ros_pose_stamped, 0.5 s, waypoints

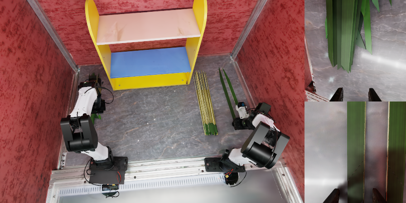R 227 -419 15, 33 4 -94, 10 -100 -1, 37. L 248 391 108, -7 29 -95, 22 -93 -30, 30. Camera -150 47 968, 48 3 -88, 1 -100 -2
right_pose: {position: {x: 0.2275, y: -0.4193, z: 0.0149}, orientation: {x: -0.984, y: -0.047, z: -0.170, w: 0.012}}
right_gripper: {position: 0.0374}
left_pose: {position: {x: 0.2483, y: 0.3910, z: 0.1079}, orientation: {x: -0.982, y: -0.114, z: 0.019, w: 0.149}}
left_gripper: {position: 0.0295}

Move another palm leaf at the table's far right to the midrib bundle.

right_pose: {position: {x: 0.2255, y: -0.4197, z: 0.0126}, orientation: {x: -0.985, y: -0.041, z: -0.167, w: 0.012}}
right_gripper: {position: 0.0381}
left_pose: {position: {x: 0.2448, y: 0.3868, z: 0.1059}, orientation: {x: -0.984, y: -0.113, z: 0.023, w: 0.138}}
left_gripper: {position: 0.0300}
